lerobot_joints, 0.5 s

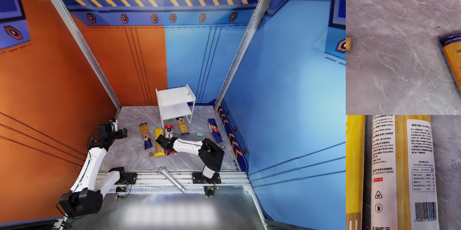R joints 60 96 59 -30 31 52, 261 -34 93, 62 3 -78, 2 -100 -2, 91. L joints 8 53 48 -38 1 0, 284 343 211, 72 10 -69, 14 -99 1, 96. Camera -127 -67 890, 65 0 -76, -1 -100 -1
{"right_j1.pos": 60.2, "right_j2.pos": 96.2, "right_j3.pos": 59.2, "right_j4.pos": -30.3, "right_j5.pos": 30.9, "right_j6.pos": 52.2, "right_grip.pos": 94, "left_j1.pos": 8.0, "left_j2.pos": 52.9, "left_j3.pos": 47.7, "left_j4.pos": -37.6, "left_j5.pos": 0.9, "left_j6.pos": 0.1, "left_grip.pos": 99}

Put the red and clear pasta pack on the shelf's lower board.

{"right_j1.pos": 53.1, "right_j2.pos": 103.6, "right_j3.pos": 65.5, "right_j4.pos": -34.2, "right_j5.pos": 20.4, "right_j6.pos": 45.8, "right_grip.pos": 95, "left_j1.pos": 8.0, "left_j2.pos": 52.9, "left_j3.pos": 47.7, "left_j4.pos": -37.6, "left_j5.pos": 0.9, "left_j6.pos": 0.1, "left_grip.pos": 99}
